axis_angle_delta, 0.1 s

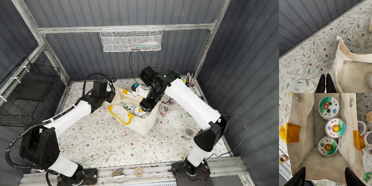R 271 -86 261, 17 22 -96, 80 -60 0, 61. L 439 136 203, 80 -16 -58, -42 -83 -36, 5. Camera -115 -22 825, 64 -4 -76, -7 -100 -1

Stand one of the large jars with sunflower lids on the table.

right position: 0.3 0.3 -3.9; rotation: -0.83 0.54 0.16 8.2; gripper: 6.0
left position: 0.0 0.0 0.0; gripper: 0.0
